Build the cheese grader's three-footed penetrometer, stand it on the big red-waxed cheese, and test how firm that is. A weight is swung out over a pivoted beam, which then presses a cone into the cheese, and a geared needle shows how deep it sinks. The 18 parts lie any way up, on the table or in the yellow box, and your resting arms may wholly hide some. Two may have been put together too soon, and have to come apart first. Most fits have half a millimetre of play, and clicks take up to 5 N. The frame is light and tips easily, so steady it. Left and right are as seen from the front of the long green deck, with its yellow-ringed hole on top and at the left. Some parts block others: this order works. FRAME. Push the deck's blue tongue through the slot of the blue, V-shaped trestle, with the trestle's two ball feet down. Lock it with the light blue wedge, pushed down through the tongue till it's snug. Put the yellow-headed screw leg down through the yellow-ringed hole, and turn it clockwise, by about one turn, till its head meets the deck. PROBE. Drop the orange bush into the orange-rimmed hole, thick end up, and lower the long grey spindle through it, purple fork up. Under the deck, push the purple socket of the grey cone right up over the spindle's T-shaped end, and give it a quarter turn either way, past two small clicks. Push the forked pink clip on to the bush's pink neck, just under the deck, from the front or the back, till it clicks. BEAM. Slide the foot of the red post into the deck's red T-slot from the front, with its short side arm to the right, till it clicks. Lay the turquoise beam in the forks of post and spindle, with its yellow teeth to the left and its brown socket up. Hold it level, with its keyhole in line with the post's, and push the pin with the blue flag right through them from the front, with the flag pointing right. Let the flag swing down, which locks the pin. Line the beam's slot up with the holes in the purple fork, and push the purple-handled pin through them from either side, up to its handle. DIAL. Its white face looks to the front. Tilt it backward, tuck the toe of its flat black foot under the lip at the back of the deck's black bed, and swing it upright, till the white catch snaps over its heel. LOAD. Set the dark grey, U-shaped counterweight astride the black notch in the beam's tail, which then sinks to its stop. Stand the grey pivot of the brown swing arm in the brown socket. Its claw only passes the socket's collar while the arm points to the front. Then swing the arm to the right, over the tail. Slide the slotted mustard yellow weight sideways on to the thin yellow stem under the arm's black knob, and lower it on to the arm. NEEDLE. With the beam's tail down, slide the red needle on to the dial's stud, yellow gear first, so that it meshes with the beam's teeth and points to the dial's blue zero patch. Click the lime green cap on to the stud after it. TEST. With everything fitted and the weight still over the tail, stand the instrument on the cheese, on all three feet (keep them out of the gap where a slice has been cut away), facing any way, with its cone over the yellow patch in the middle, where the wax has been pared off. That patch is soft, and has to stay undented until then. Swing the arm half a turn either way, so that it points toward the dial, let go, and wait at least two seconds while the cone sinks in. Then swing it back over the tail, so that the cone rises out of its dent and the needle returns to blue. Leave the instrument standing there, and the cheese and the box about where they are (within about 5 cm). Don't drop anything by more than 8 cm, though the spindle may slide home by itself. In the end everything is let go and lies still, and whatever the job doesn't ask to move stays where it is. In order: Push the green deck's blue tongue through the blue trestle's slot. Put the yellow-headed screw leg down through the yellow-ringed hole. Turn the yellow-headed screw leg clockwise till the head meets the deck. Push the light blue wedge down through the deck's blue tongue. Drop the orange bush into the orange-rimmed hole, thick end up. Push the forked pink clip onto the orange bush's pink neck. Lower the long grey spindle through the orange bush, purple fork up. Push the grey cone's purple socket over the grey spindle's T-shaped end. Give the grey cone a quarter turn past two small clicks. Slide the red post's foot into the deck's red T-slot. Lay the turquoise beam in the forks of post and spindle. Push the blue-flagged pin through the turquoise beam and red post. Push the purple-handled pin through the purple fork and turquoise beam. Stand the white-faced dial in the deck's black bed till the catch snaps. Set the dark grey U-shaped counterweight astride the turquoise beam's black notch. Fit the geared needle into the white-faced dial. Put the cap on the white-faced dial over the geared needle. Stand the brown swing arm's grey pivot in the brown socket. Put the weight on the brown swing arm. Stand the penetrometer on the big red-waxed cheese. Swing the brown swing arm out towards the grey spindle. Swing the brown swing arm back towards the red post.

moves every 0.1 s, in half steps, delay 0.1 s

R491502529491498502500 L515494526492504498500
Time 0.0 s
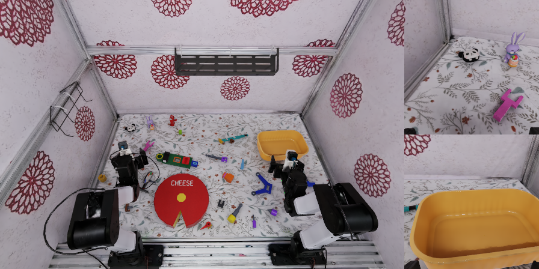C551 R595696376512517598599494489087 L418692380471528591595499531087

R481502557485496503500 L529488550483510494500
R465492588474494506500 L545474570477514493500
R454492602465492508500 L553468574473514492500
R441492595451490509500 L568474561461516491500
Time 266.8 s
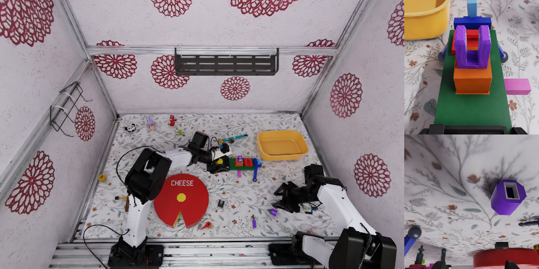C551 R577706328449584519465500406046 L532705372587549502501501400060

R519518470499504494500
R517516473499504496500
R514514476
R514514476501504496500
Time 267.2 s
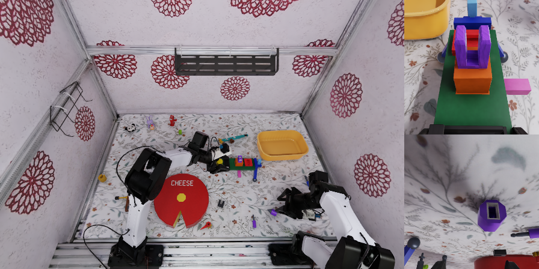C551 R580708324451585521461500408046 L532705372587549502501501400060

R512514476
R512512476499502496500
R511512478
R511514480499502496500
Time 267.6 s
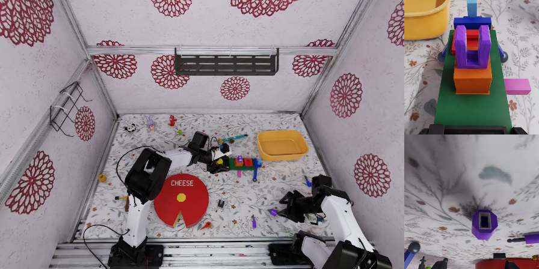C551 R582710322453585522459501409046 L532705372587549502501501400060

R508512483
R505508487
R504506491
R504506493
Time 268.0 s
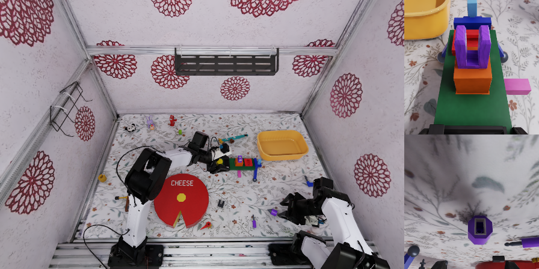C551 R582710320453586522458501409046 L532705372587549502501501400060

R504506493
R504506493
R504506493
R503504497
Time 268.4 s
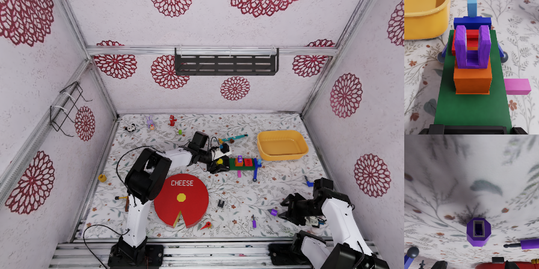C551 R583711320454586522458501409046 L532705372587549502501501400060

hold
hold
hold
L500500500500500500526
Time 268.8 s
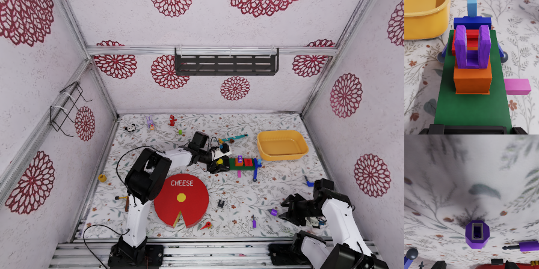C551 R583711319454586522458501409046 L532705372587549502501501400060

L500500500500500500526
L500500502500500500518
L497504503
L497504503
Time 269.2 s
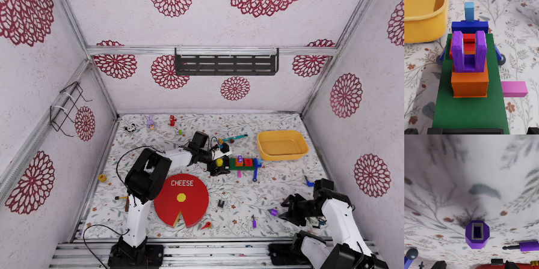C551 R583711319454586522458501409046 L532704371588547500500501400084

L498506501
L498506501
L498506501
L497506503
L498506501
L498506501
L498506501
L498504500
L498504500
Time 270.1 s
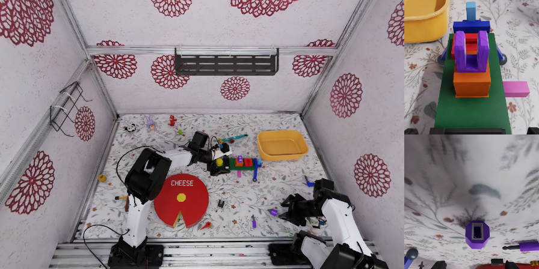C551 R583711319454586522458501409046 L532705372588548501501501400084

hold
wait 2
R500500500507484496500 L500490500
R500502500515468489500 L500480500
R500500500523448483500 L500460500
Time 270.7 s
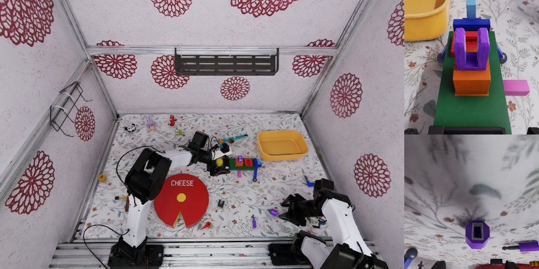C551 R583711319454586522461503408046 L532705371587549501501500400084

R500500502527436480500 L500442500
R498498501533422475500 L499426498
R499496506539414474500 L499416496
R500494508541408473500 L499438496
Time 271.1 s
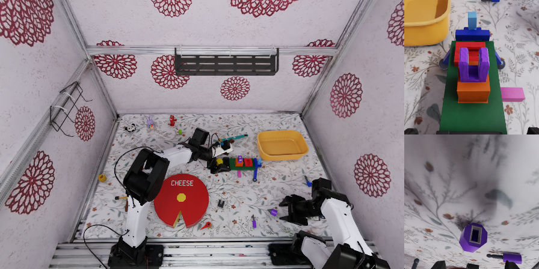C551 R582712318456588519489515402046 L532699372587549501501500400084

R502492511544404471500 L497462495
R503490513546400472500 L497486493
R503490513546400472500 L497494493
R503488513546400472500 L499492496
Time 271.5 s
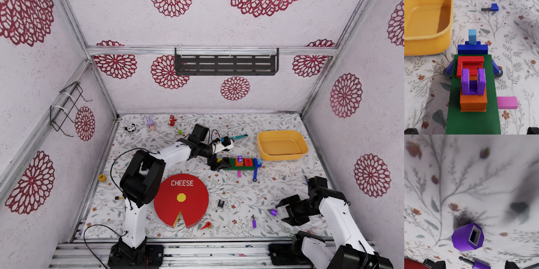C551 R582712318459590515534530411046 L532694372587549501501500400084

R501490513545398474500 L499490498
R503488515545398474500 L499490498
R503488515545396474500 L500490498
R502486517543396475500 L500490498
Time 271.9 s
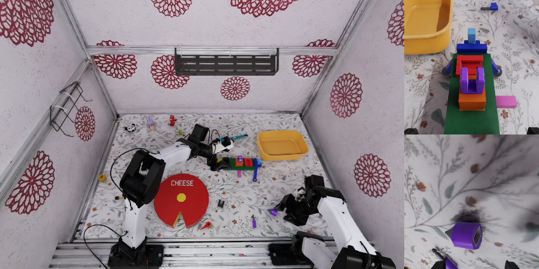C551 R582713317462592512573537443046 L532694372587549501501500400084

R500486516543396475500 L500494498
R500486516542396477500
R500488516540394477500
R500486516540394478500
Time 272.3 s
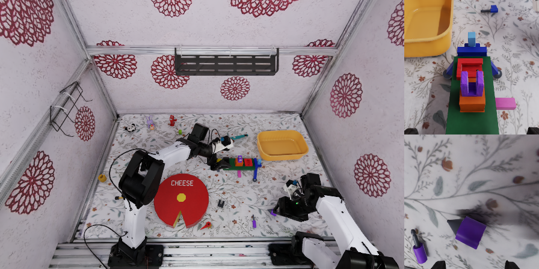C551 R581713317467594510593534490046 L532692372587548501501501400084

R500486518540394478500
R498486516537396480500
R498488516537398480500
R498486516535406481500
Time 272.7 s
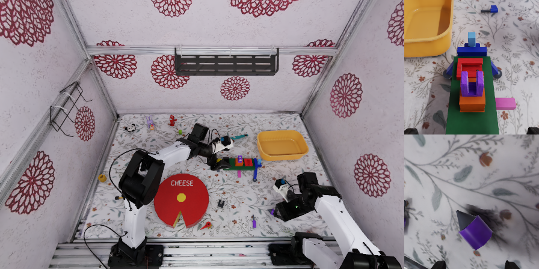C551 R581712317471595509588523540046 L532692372587548501501501400084

R498486518533412483500
R498486518530422486500
R496484518527430488500
R496484518523438489500
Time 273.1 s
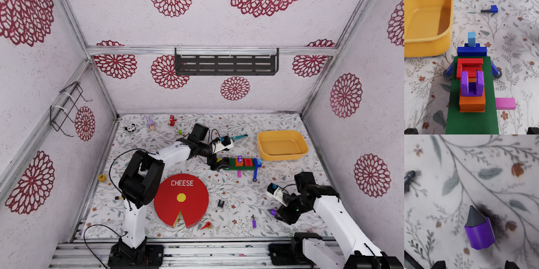C551 R581713317474596509567511574046 L532692372587548501501501400084

R496484518523444491500
R496484518518460494500
R496486516513474497500
R496486516511484498500
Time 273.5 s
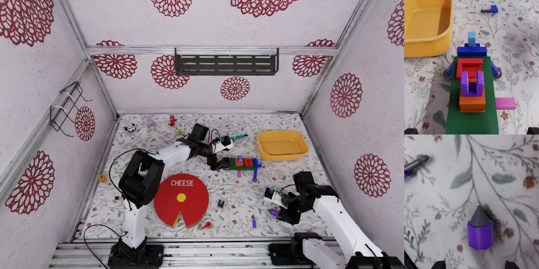C551 R582712317476597509548504587046 L532692372587548501501501400084

R494486517511490498500
R494486515508494500500
R494486515508494500500
R497488514508496502500
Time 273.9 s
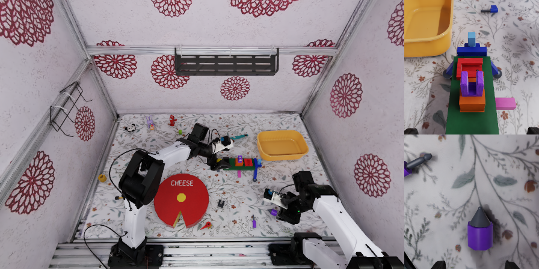C551 R581712318477597510545502589046 L532692372587548501501501400084

R496492509
R497496503
hold
hold
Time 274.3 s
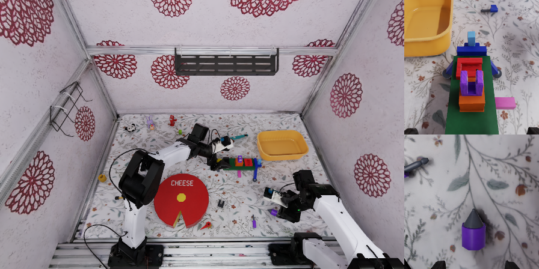C551 R581711319477597512543499590046 L532692371587549501501501400084

hold
R494516501
R491530502500502502500
R492530500
R493538496496504501500
R493538496496506501500
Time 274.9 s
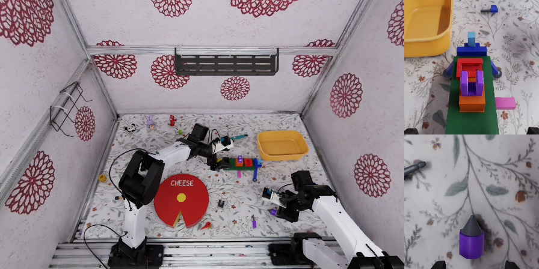C551 R580713320476596513542498591046 L532692371587548501501501400084

R493536496496506501500
R495534495494506501500
R497530495496506501500
R497532493496506501500
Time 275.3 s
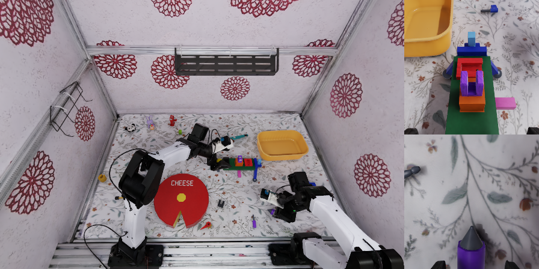C551 R579716321476596513542498591046 L532692371587548501501501400084

R498528491494506501500
R498528491494506501500
R498530491494504499500
R498528489494504499500
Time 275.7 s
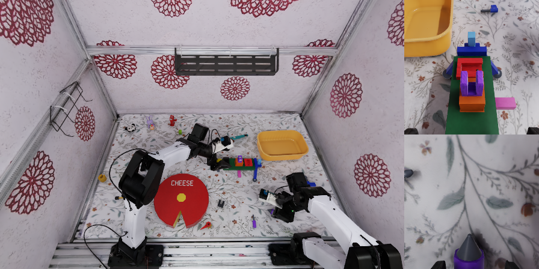C551 R579718322476596514542498591046 L532692371587548501501501400084

R500524490494504499500
R502518490494506499500
R503516488494506499500
R504516484494506499500
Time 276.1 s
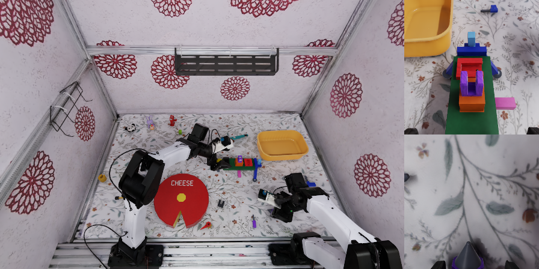C551 R578719322475596514542497591046 L532692371587548501501501400084

R504516484492506498500
R505514487494504499500
R504508493
R503504497
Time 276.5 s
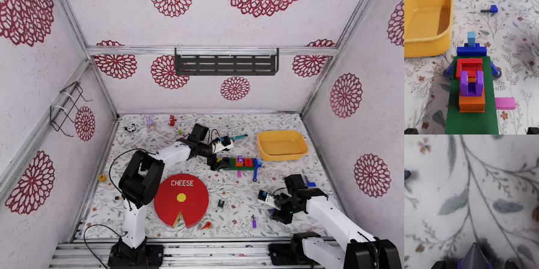C551 R578721321476596512543500590046 L532692371587548501501501400084

hold
hold
R502500500500500500466
R502500500500500500466
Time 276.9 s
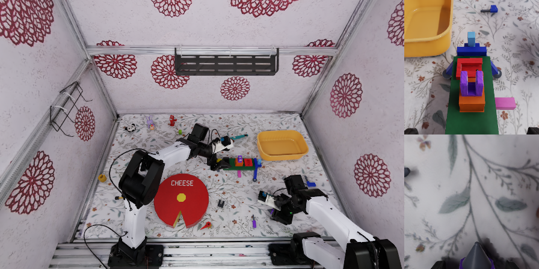C551 R578722320476596512544500590038 L532692371587548501501501400084

R502500500500500500482
R500500500500500500489
R500500500500500500489
R500500500500500500489
R500488500 L493492496518502502462
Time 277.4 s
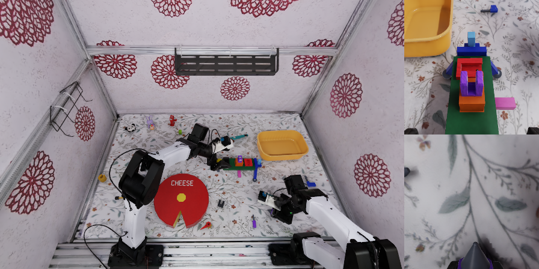C551 R578722320476596512544500590024 L532692371587548501501501400084

R500476500 L486484491538504505462
R500464502 L475472484560504508479
R501452504 L472454489578504508500
R499462504 L471442493594504510500
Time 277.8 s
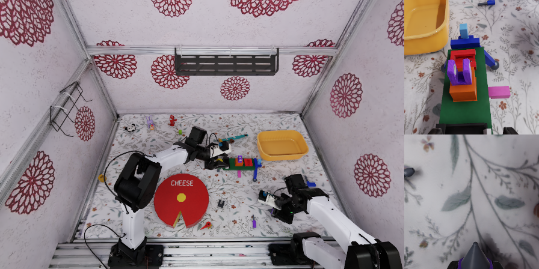C551 R578719320476596512544500590024 L529693368586550505498514401047

R500476498 L472442496602504513500
R501488496 L468446495607502517500
R500490498 L466446496610498519500
R487462511 L462444497614496522500
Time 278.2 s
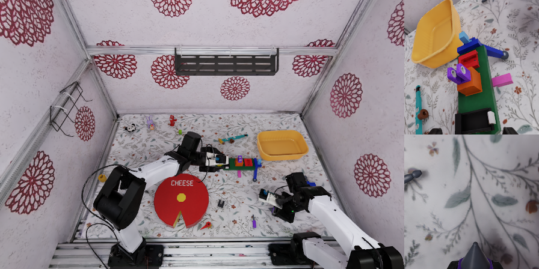C551 R578717320476596512544500590024 L523686363585548524492555417047

R474434523505500503490 L461438499613492524500
R444404545509502506490 L461434501613488526500
R423394550508504508490 L458432503609484525500
R404394558507506512490 L458436503601480525500
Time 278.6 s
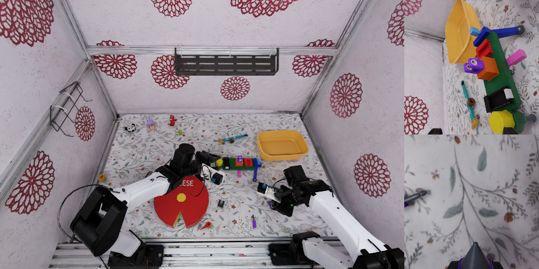C551 R573706325474595516542496591024 L518679357580539545483587455047

R399398563507512514490 L458438505593478524500
R396404568507514516490 L461440507581476521500
R393406574506514518490 L463442508572476519500
R389410579506512520490 L468446507562476516500
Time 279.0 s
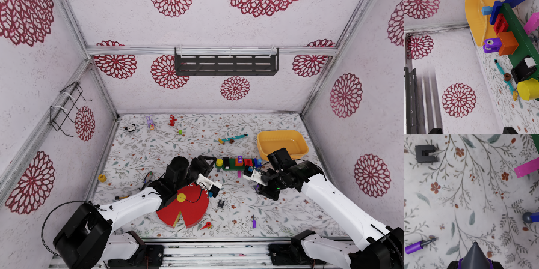C551 R556690336468592520541495591024 L513674354574526562473596492047

R384412582507512522490 L468450505555476513500
R380416583507508524490 L475460509539480509500
R374416584506506528490 L481470512526482504500
R374426584505504530490 L487474513516486500500
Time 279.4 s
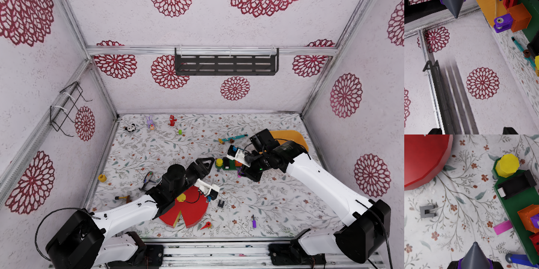C551 R538677349460589524544496589024 L510670353569516571466593512047

R375436580503502531490 L491482510511490498500
R391464563501500529490 L492486508507492497500
R408486553502500527490 L492486508505492497500
R437494531502500519490 L494490507504494499500
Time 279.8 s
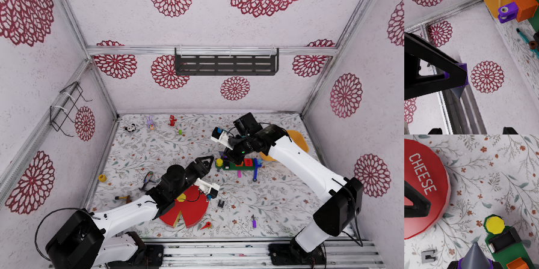C551 R522670360451584525546500589024 L509668354567513573465593515047

R456488521505500515490 L497492503
R468478513507498514490 L500494502
R473476510507498512490
R475478509506498512490
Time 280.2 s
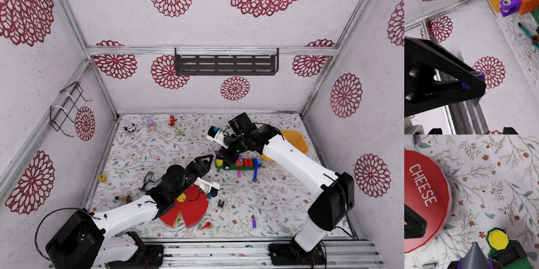C551 R518672362449583525547502588024 L508667355565512575465592516047

R477478509506498510490
R480480508506498510490
R487488505504498507490
R493498503
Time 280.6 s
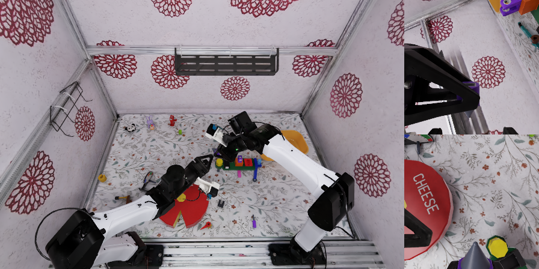C551 R516669363446580526546502589024 L508667355565512575465592516047

hold
R502504500
R502506499
R502506499
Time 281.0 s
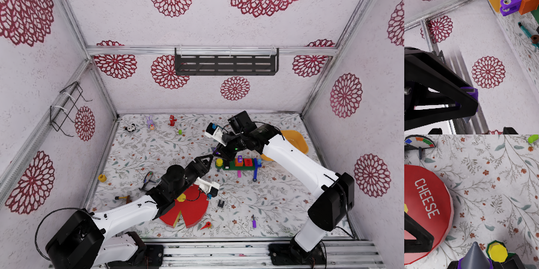C551 R515668364444578527545502589024 L508667355565512575465592516047

R502506499
R502506499
R502506499
R502506499
R502506499
R502506499
R502504499
R502504499
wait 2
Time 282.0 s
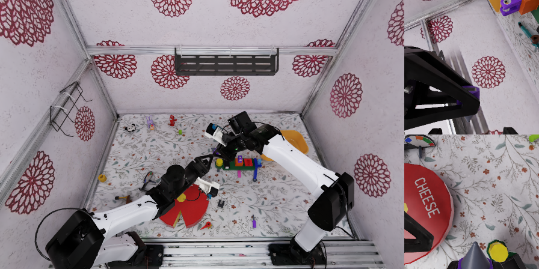C551 R515669364444579526545502589024 L508667355565512575465592516047

hold
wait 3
L508502510
L515504522
L524508530
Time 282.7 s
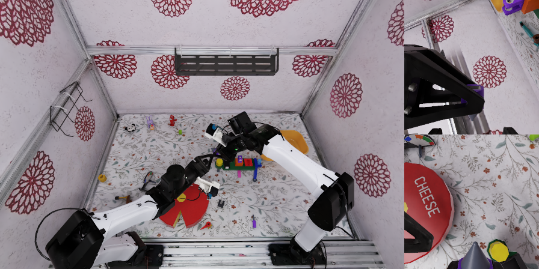C551 R515669363445579526545502589024 L509666355565511575466592516047

L526514531
L520512521
L516506518
R495498495 L517504516
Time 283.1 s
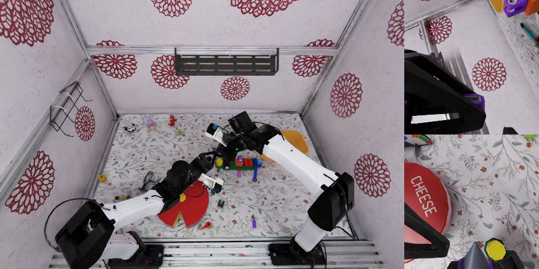C551 R516669364446579528547501588024 L512667359565512575465592516047

R493496494 L518504519
R488496489497494503490 L517504516
R485496486497494503490 L516504518
R481496483495492505490 L518504519
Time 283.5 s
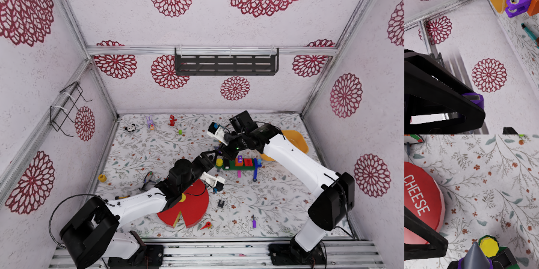C551 R518670366448580530549499587024 L514668360565512575465592516047

R480496481495490505490 L516504518
R474494478494490507490 L513502513
R471494473494488507490 L510502511
R469494472494486509490 L508502508
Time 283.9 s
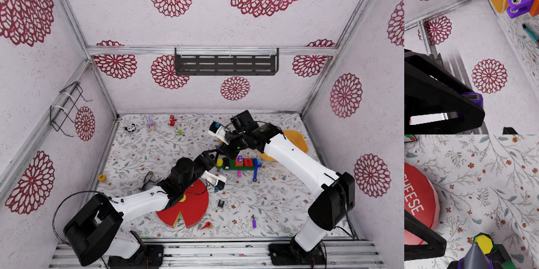C551 R519670367450580532551498586024 L515668362565512575465592516047

R469494472494486507490 L508502510
R469494472494486507490 L508502510
R469494472494488509490 L508502508
R469494472492488508490 L508502508
R469494472492488508490 L508502508
R469494472494486509490 L501502502
R469494472494486507490 L497500495
R469494472494486507490 L494500490
R469494472492486508490 L494500492
R471494473494488509490 L491500488
R475494476494490507490 L489500487
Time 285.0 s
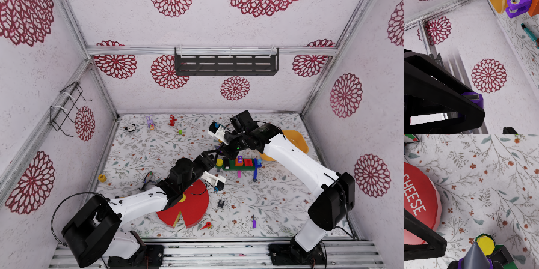C551 R519670367449580531550499587024 L514668361565513575464592515046

R476496478495490505490 L487500485
R482496481495492505490 L488500483
R487496487495494503490 L491502488
R492498490 L496502491
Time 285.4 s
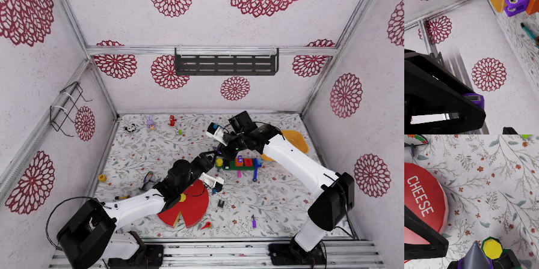C551 R516669365446579528547501588024 L512667359565512575465592515046

R497500495 L497506495
R497504495 L499510496
R499506496 L499510498
R499506498 L501510496
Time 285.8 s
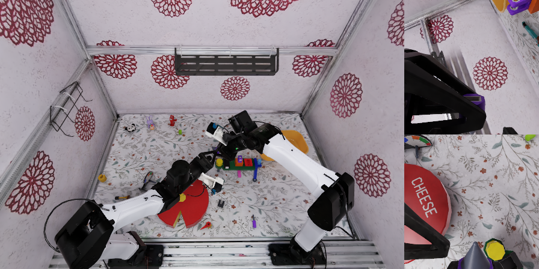C551 R516668364445579528547501588024 L512666359565512575465592516046

R499504498 L501510496
R499504498 L499510496
R499504498 L499510498
R499504498 L504510499500502498494
R499504498 L510512502500504498493
R499504498 L513512505
L511514505
R499500496 L512514503
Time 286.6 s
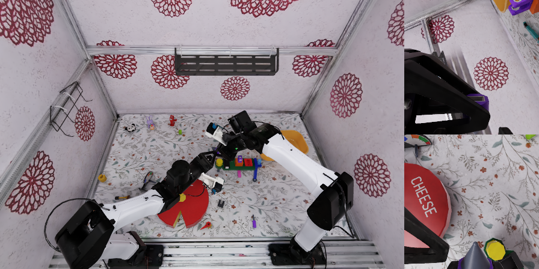C551 R516669365446580527547502588024 L512666359565511575466592516040

R497500495 L509512504
R497500495 L509512504
R497500495 L509512504
R497500495 L510512502
R497500495 L507512504
R497498493 L507512504
R497500495 L508518508500504498500
R497500495 L510522511
R496500493 L515524514
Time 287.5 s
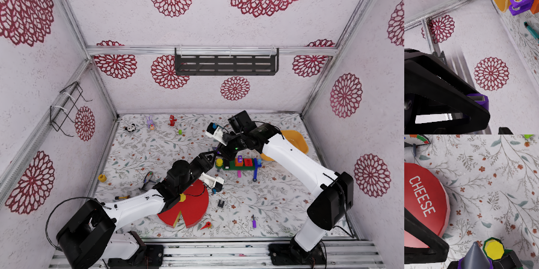C551 R516669365446580528547501588024 L513666359565510575466593517040

R494498490 L518522512
R491498488499494504490 L516522510
R487496485497494503490 L518520512496504501500
R485496484497492505490 L519520515496504501500
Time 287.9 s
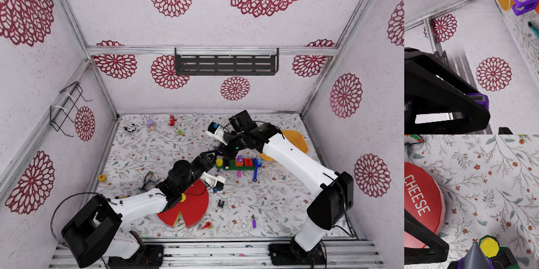C551 R518670366448580529549500587024 L514667361566508575467593518040

R485496484497492505490 L521520515496504501500
R482494481496492507490 L521520515496504501500
R479494477496490507490 L518518512496504501500
R477492476496488507490 L516514510496504501500
